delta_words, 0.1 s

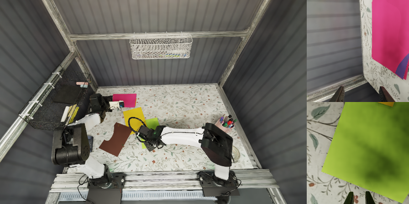R -33 774 273, -16 96 22, 81 0 59, 17. L -317 667 552, 8 47 88, -4 88 -47, 46. Camera 821, -2 79 62, 100 3 0

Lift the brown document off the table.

R left 47 up 16 away 6 tipaway 3 ccw 2 tipleft 2 close 1 L up 10 near 3 tipaway 1
